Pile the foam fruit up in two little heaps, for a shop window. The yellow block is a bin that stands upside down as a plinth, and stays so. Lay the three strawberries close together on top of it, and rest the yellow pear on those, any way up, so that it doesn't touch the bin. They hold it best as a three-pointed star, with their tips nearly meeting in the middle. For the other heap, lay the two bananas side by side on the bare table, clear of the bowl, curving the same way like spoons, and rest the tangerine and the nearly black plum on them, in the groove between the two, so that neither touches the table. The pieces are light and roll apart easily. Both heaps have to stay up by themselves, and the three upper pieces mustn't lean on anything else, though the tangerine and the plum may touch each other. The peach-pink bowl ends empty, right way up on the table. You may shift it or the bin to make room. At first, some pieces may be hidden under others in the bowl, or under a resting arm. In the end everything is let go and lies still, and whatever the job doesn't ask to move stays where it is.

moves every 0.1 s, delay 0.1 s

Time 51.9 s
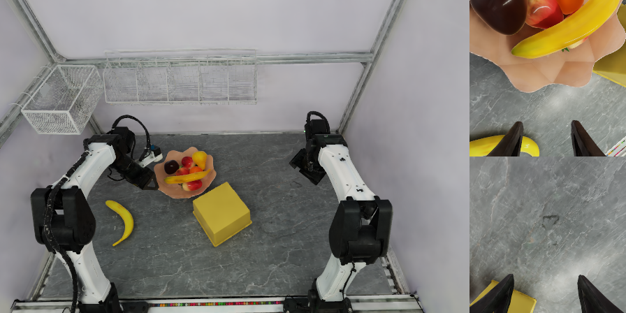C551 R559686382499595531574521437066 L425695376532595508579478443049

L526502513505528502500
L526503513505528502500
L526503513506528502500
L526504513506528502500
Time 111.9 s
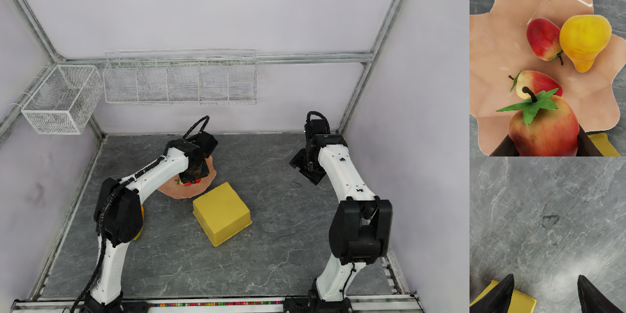C551 R559686382499595531574521437066 L458700389482591538592503539046

L523471471500503493500
L523473469499503493500
L526474464498503492500
L519476471498502493500
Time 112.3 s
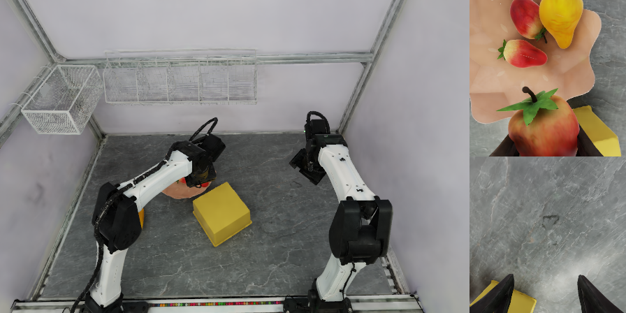C551 R559686382499595531574521437066 L468695380489592537594498533046

L519481470498502493500
L517486471498502493500
L516489471498502493500
L516488474499502493500
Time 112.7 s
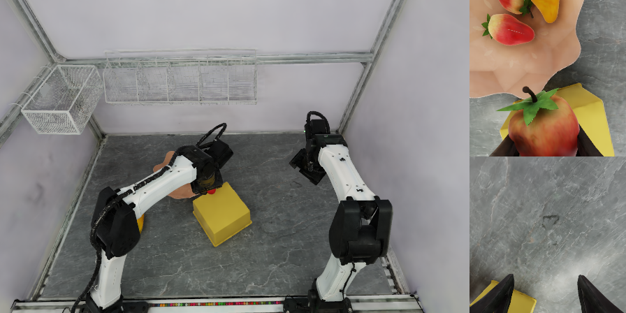C551 R559686382499595531574521437066 L474695372493594534595496529046

L514485482501501493500
L509488491502500494500
L504491497502499494500
L502491499502498495500
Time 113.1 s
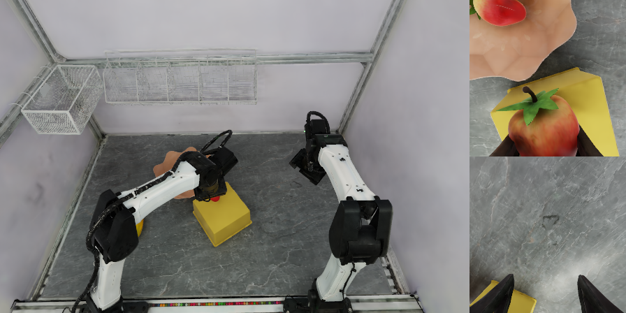C551 R559686382499595531574521437066 L477696368496595532596495527045

L502491499503498495500
L502491500503498495500
L501493499503498496500
L501491499503499496500
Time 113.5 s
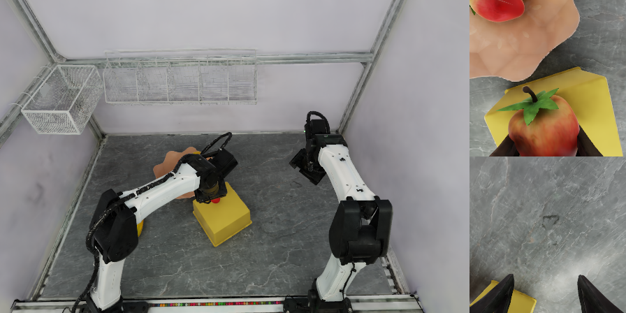C551 R559686382499595531574521437066 L477698368497595532596494528045

L501492499503499496500
L501495500502499497500
L501495500502499497500
L501495500502499497500
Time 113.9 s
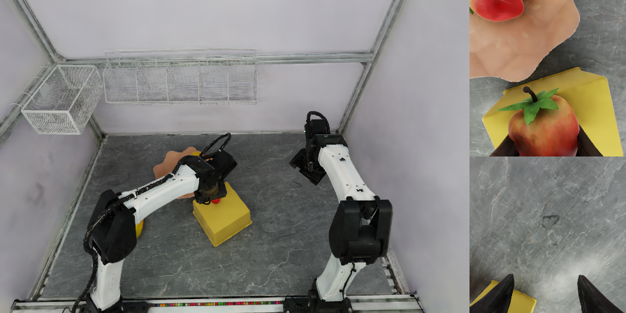C551 R559686382499595531574521437066 L477699368498594533596493528045

L501495499502499497500
L501495499501499498500
L501494499
L501495500
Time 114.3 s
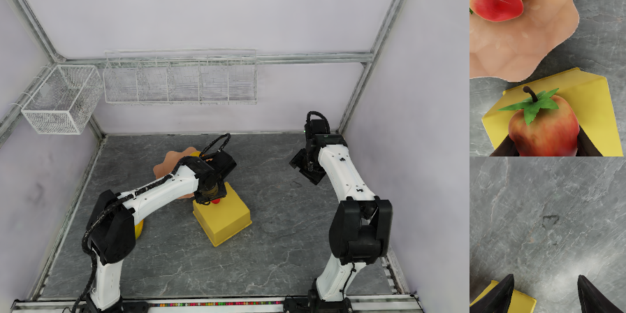C551 R559686382499595531574521437066 L477699368498594534596492528045

L501495500
L501495500
L501495500
L501495500
L501495500
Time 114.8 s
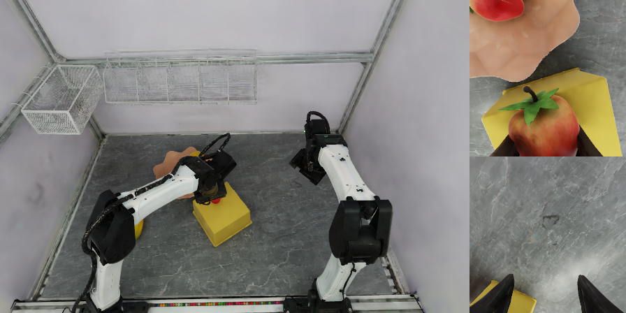C551 R559686382499595531574521437066 L477699368498594534595492528045

L500496500
L501496500
L501496500
L501497500
L500497500
L500497500
L500498500
L500498500
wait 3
L499499500500500500531
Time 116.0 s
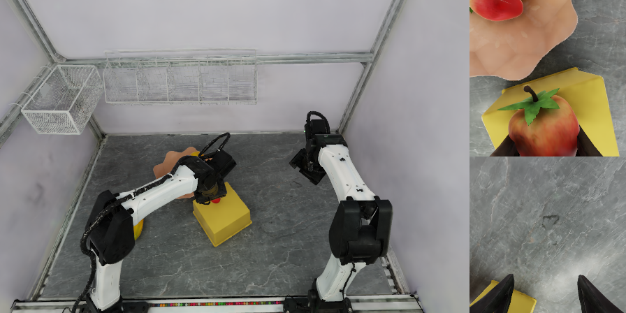C551 R559686382499595531574521437066 L477698367499594534595490529045

L499499500500500500531
L499499500500500500519
hold
hold
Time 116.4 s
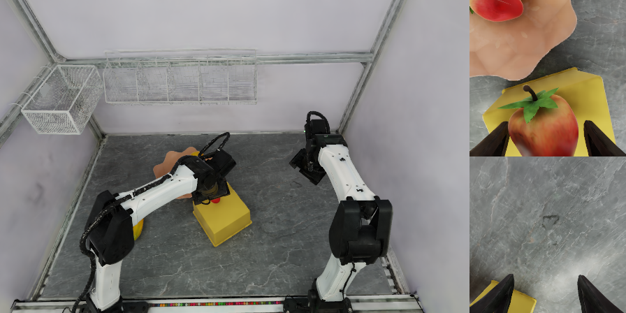C551 R559686382499595531574521437066 L477697367500594534595490528075

hold
L500489496
L500478491
L494467492500502500500
L489461494499505501500
L482470500497512503500
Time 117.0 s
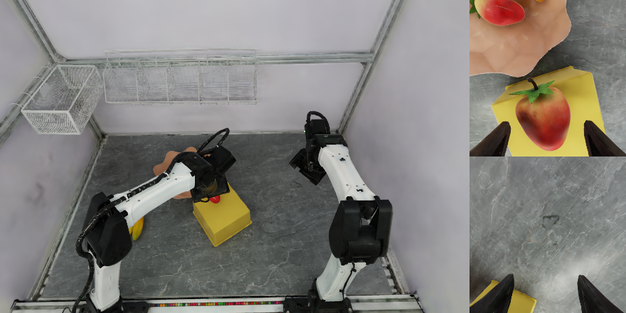C551 R559686382499595531574521437066 L477688366501594535595488527075

L479482505494520506500
L474496509492524508500
L474502511492528508500
L478507512492530506500
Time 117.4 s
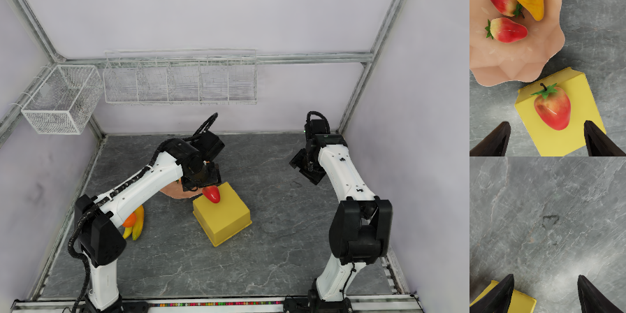C551 R559686382499595531574521437066 L471680369504594533599490514075

L480510512493532506500
L482513514494533504495
L483516515494533504495
L484520516495534503494
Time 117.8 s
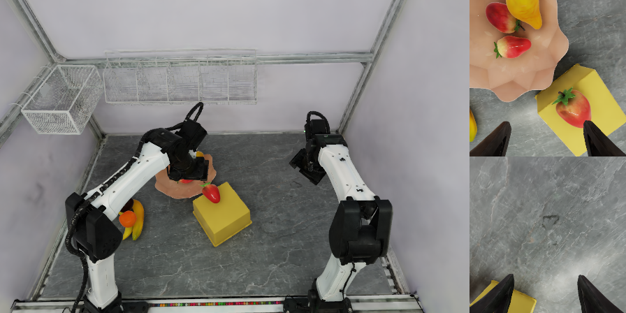C551 R559686382499595531574521437066 L463678374510596528599493489073

L485522517496534503500
L486526517497534502500
L487526518497533501500
L488527519499533499500
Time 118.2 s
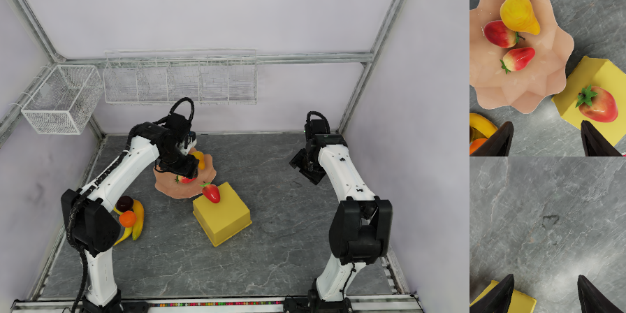C551 R559686382499595531574521437066 L456680379515596523592495462069

L489528520500533498500
L489529519502533498495
L490531520503533497495
L492533520504533496495
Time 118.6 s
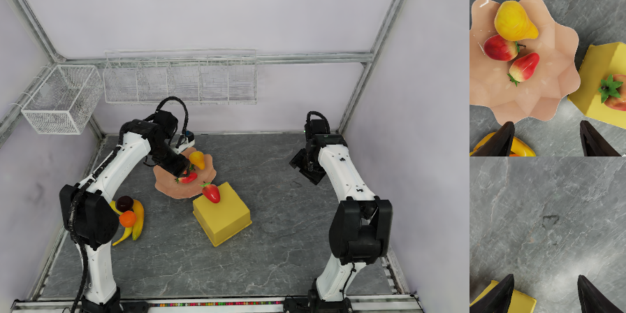C551 R559686382499595531574521437066 L450683384521596519578495438066

L492536519504533496500
L492539518505532496500
L493541517506532495500
L494541516507531495500
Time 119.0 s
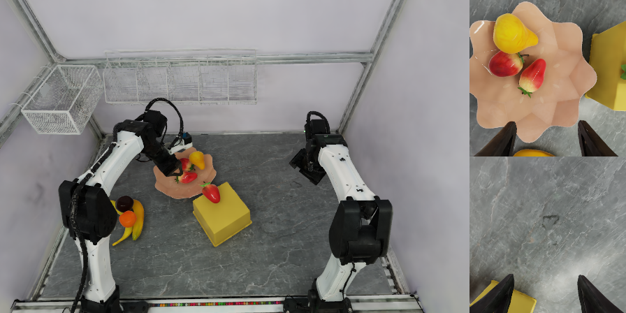C551 R559686382499595531574521437066 L444689389530594518556498417063

L495540517508531494500
L499534513506523495500
L501533511506521495500
L503533509505520495500
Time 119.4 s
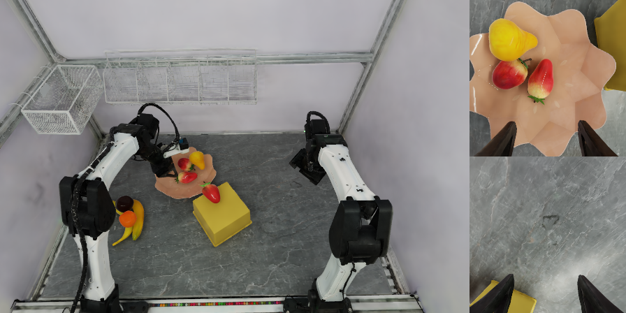C551 R559686382499595531574521437066 L441694393536592518538504408063

L502533509505519495500
L501531507503514496500
L502531505502512496500
L504529504502512496500
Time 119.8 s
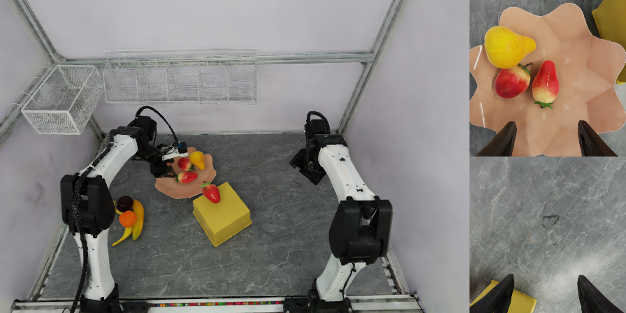C551 R559686382499595531574521437066 L440697395540590519524510403063

L504530504502512495500
L504532504501511495500
L503533503501511495500
L503531503501510496500
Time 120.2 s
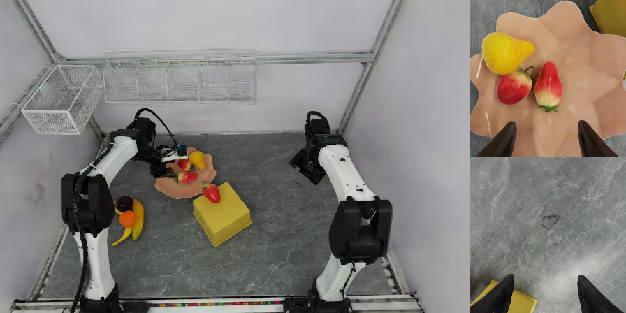C551 R559686382499595531574521437066 L440699397544588520515515402063

L504528501499507496500
L504524500498505496500
L503523499497503496500
L503524498496503497500
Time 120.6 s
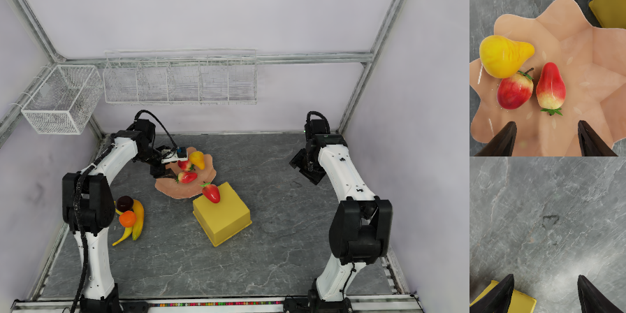C551 R559686382499595531574521437066 L441700397545587521511518402063

L503524498496502497500
L502521498496502498500
L501513498497501498500
L501503500
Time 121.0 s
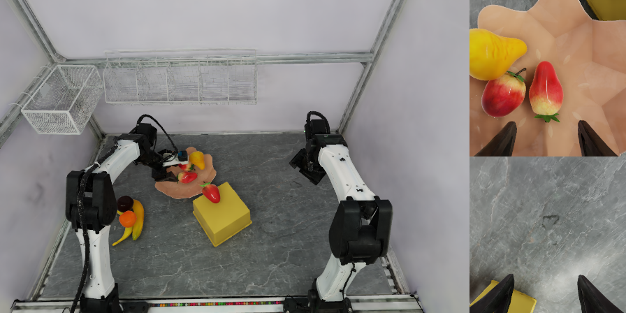C551 R559686382499595531574521437066 L441706397547587517509514401063

L501498501
L501498500
hold
hold
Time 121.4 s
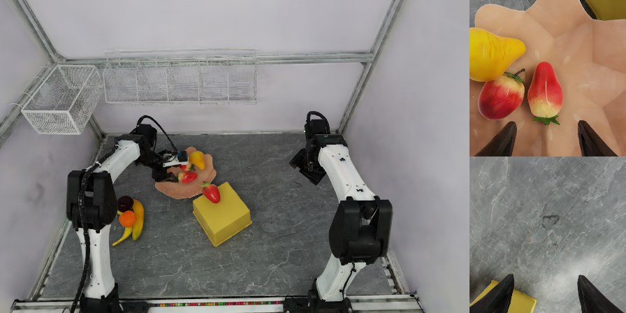C551 R559686382499595531574521437066 L441707397548586516509514401063

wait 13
L504502499503500506500
L508506499505499512500
L511514501507499515500
L515516505508499514500
L511515512508498509500
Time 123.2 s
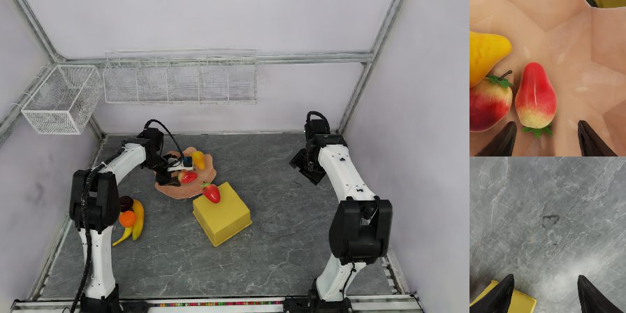C551 R559686382499595531574521437066 L444712394540590515506514401063

L505515516508496506500
L503515514505496503500
L501518511503497502500
L500515509501497502500
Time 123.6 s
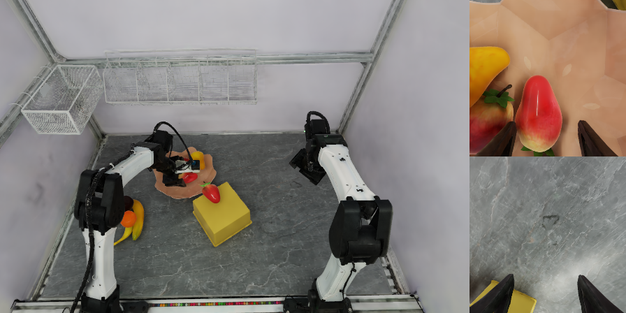C551 R559686382499595531574521437066 L448715397536591522505521402063

L499514505
L499512503500498502495
L500510503500499501495
L500510503500499501492
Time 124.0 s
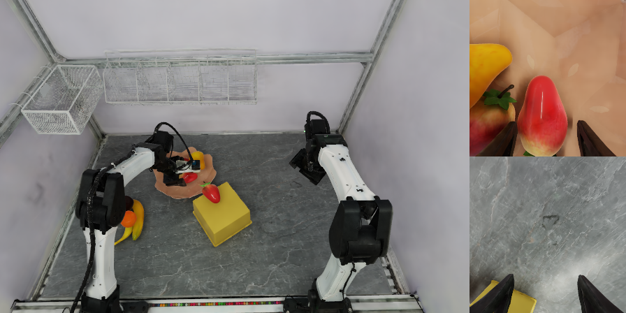C551 R559686382499595531574521437066 L447716398535591523506522403060

L500510502500499501492
L500509502500499501492
L500507500499499501492
L500504499499499501492
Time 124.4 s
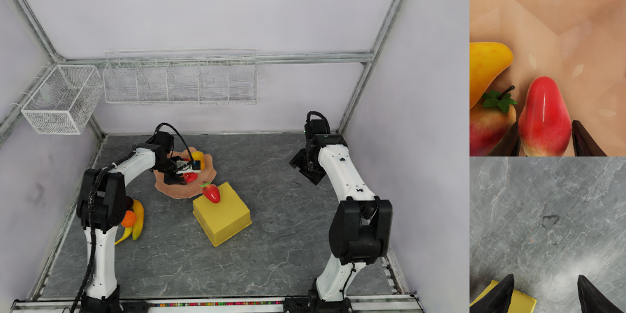C551 R559686382499595531574521437066 L448718399534591524506523403049

L500503498499500501492
L499502498499500500492
L499502498499500500492
L499502498499500500492
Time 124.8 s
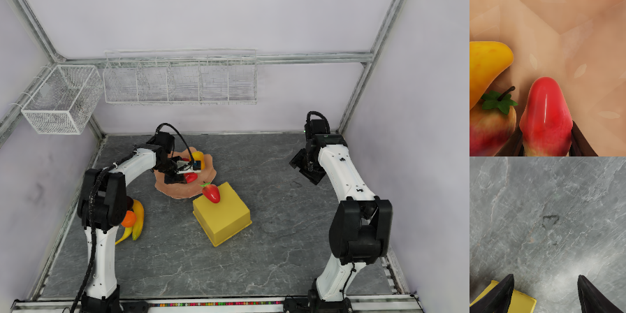C551 R559686382499595531574521437066 L448718399534591524507523403039

L499502498499500500495
L499502498499500500495
L499494498499500500506
L499487498
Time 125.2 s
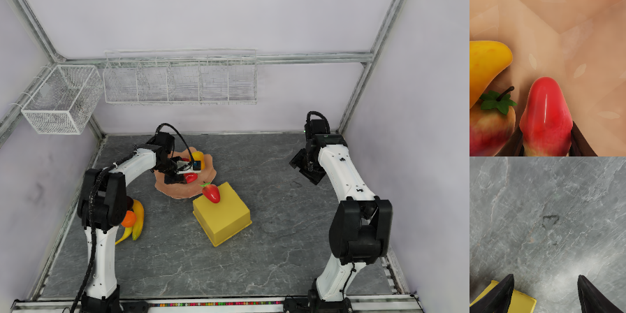C551 R559686382499595531574521437066 L448718399534591524507523403039

L498473497
L498459497
L498461499
L499466501
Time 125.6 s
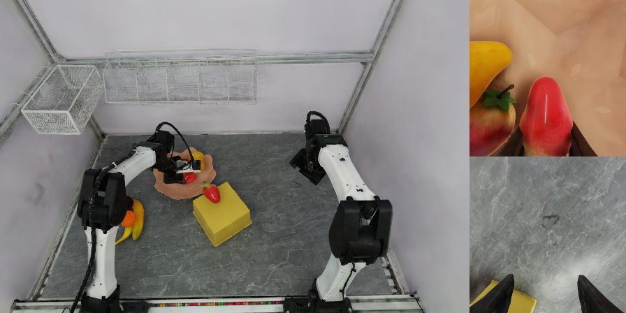C551 R559686382499595531574521437066 L447716398533592520506519402039

L499473502503500499500
L500474504504500499500
L501473506506500498500
L501475507506500498500
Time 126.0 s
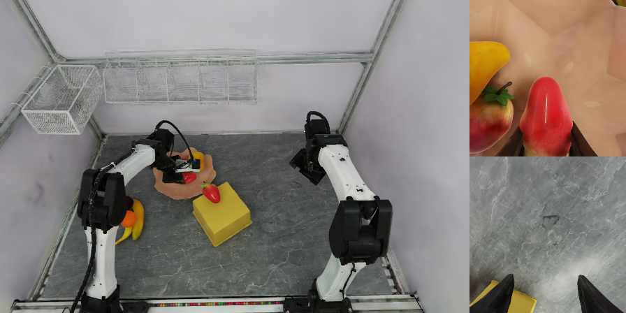C551 R559686382499595531574521437066 L447714397532593518506517402039

L501479505505500499500
L501487504504501499500
L501496502
L500502500
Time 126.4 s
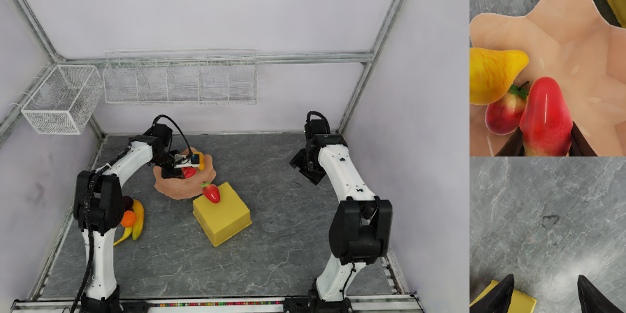C551 R559686382499595531574521437066 L447708398533591523507522403039

L501504500
L501504500
L501503500
L501503500
L501503500
L500503500
L500503500
L500503499
L500503499
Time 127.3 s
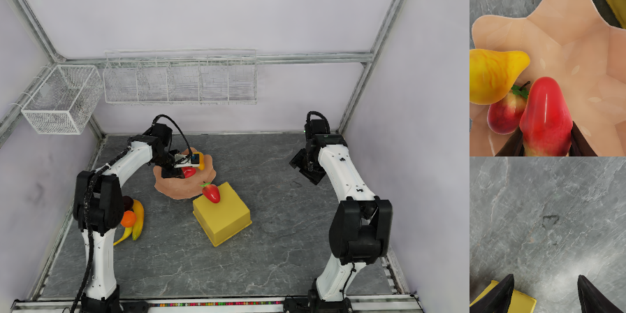C551 R559686382499595531574521437066 L447707399534591523506523403039

L500503499
L500503499
L500503499
L500503499
L500502499
hold
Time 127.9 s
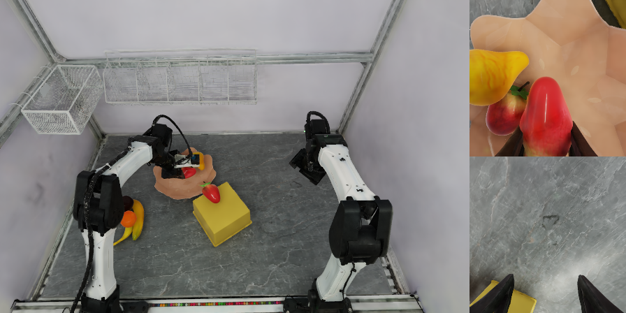C551 R559686382499595531574521437066 L447708398534591523506522403039

hold
L500488492495493502500
L500474484490487504500
L500463473488481507500
L502455466488477509500
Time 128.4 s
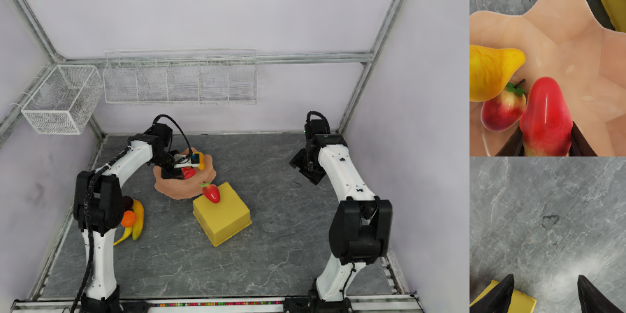C551 R559686382499595531574521437066 L448706396532593520511518402039

L502457454488474511500
L501456451489472512500
L500458453492472512500
L499462455495472512500
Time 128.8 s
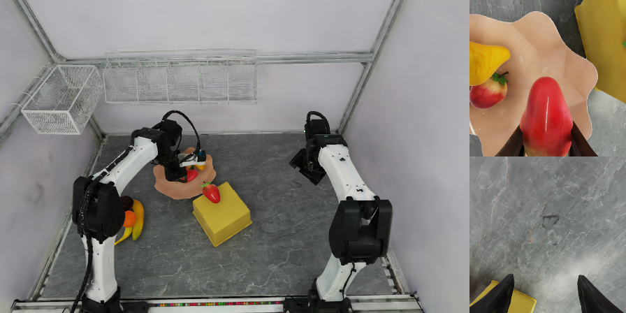C551 R559686382499595531574521437066 L452696384520597514528508404039

L496470464497476511500
L498473465498476511500
L500477463499476512500
L500480466500478511500
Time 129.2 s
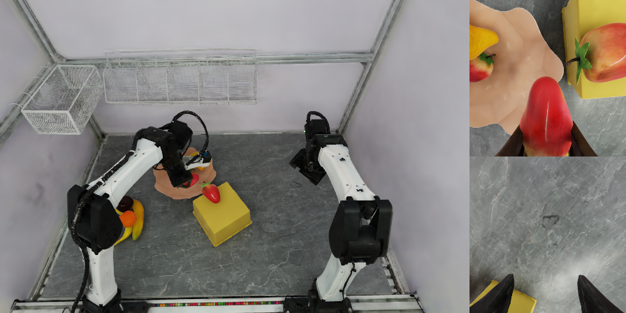C551 R559686382499595531574521437066 L455688373509599513545508411039

L504479464503478511500
L504480463504476511500
L502483467505477511500
L506487467506477510500
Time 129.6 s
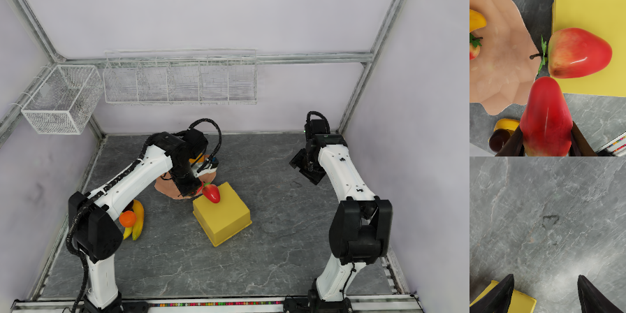C551 R559686382499595531574521437066 L462684362500599514558512419039

L508490468508476510500
L507491472508478510500
L511494475511478509500
L511498481512478508500
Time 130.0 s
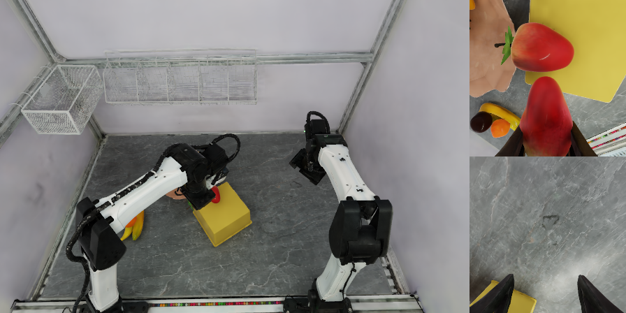C551 R559686382499595531574521437066 L469683351490598517568519429039

L511501486513478508500
L505502493510483508500
L502507499510485507500
L500507503510486506500
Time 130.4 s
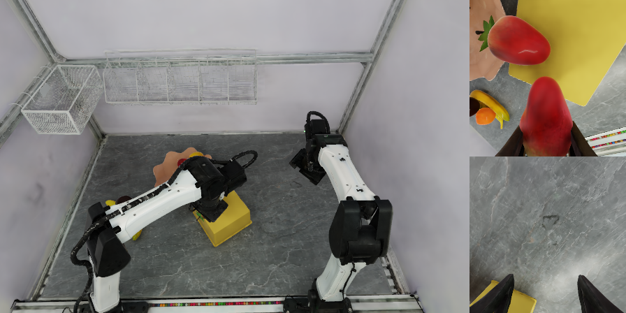C551 R559686382499595531574521437066 L477685344484596523577527442039

L500507504510488506500
L500509504509490506500
L501510503508492506500
L500509504508492506500
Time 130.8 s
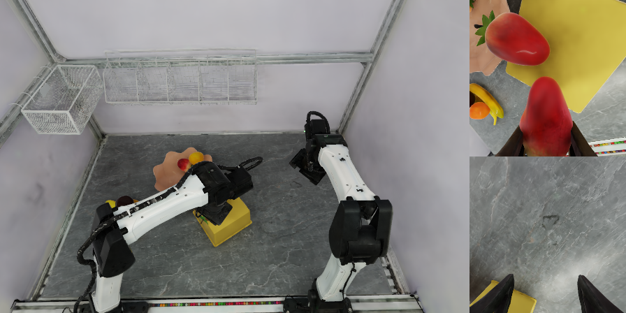C551 R559686382499595531574521437066 L478686344481595526581530449039

L499507505508493506500
L499507505508493506500
L500507505508494506500
L498505505507495505500
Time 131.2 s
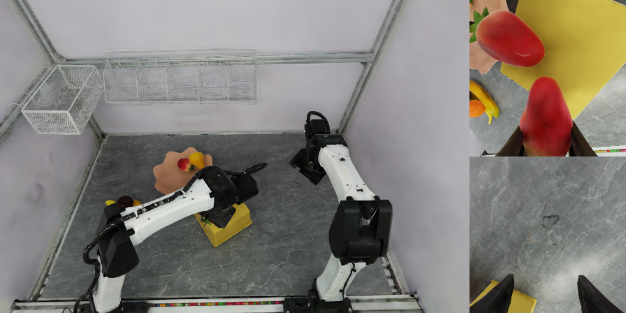C551 R559686382499595531574521437066 L480689343478594528583533454039

L496502506506496505500
L494501506506497505500
L493500506505498505500
L493500506505498505500
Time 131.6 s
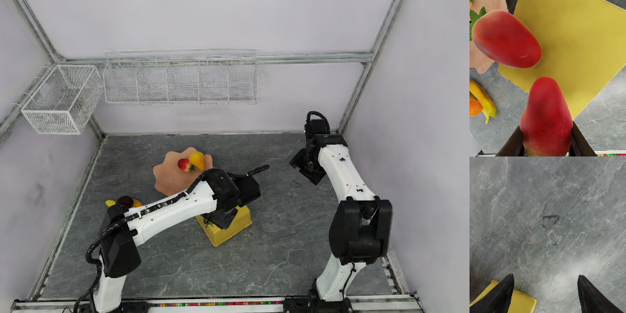C551 R559686382499595531574521437066 L481690343478593529584533456039

L493500506505498505500
L494500505504498505500
L495501503502499504500
L497501501501500503500
